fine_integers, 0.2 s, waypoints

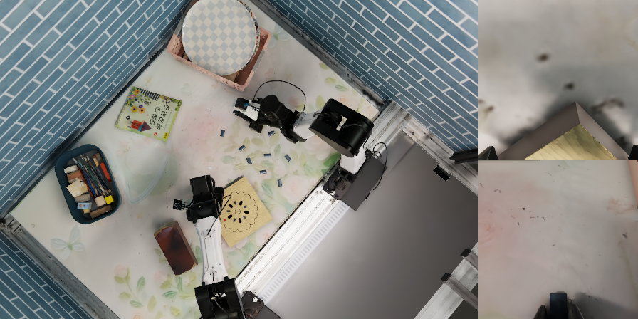R 410 -250 13, 79 27 -56, 32 -95 0, 17. L 288 65 24, 0 -1 -100, 48 -87 1, 94. Camera 239 -26 1283, 6 -7 -100, -80 -60 0
41042,-24987,1288,-26109,-4249,-13892,1651,28816,6487,2439,30347,7842,15,9380

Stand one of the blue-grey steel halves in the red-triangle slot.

41103,-24949,1069,-26071,-4355,-13823,1118,28671,6843,2238,30536,7857,-42,9380
